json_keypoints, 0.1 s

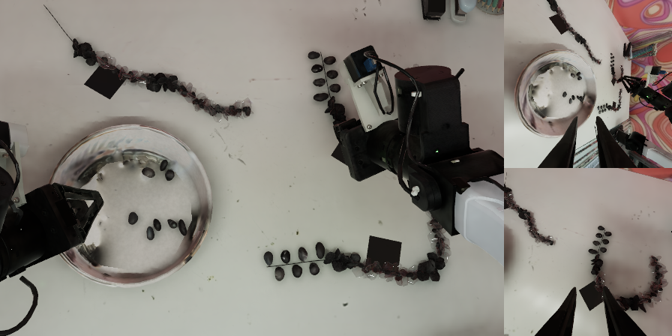R 345 -200 72, 58 27 -77, 40 -91 -1, 35. L 220 125 154, 54 -53 -66, 10 -73 67, 23. Camera 1 2 853, 34 -8 -94, -4 -100 7
{"right": {"points": [275.5, -232.8, 164.5, 334.2, -175.2, 72.8, 356.5, -225.7, 72.0]}, "left": {"points": [155.6, 188.7, 232.5, 222.0, 109.2, 168.1, 217.7, 140.8, 139.1]}}

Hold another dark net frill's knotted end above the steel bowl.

{"right": {"points": [272.8, -243.7, 159.7, 333.3, -186.1, 69.0, 355.6, -237.9, 68.6]}, "left": {"points": [155.5, 188.8, 232.6, 221.9, 108.9, 168.7, 217.6, 141.2, 139.0]}}
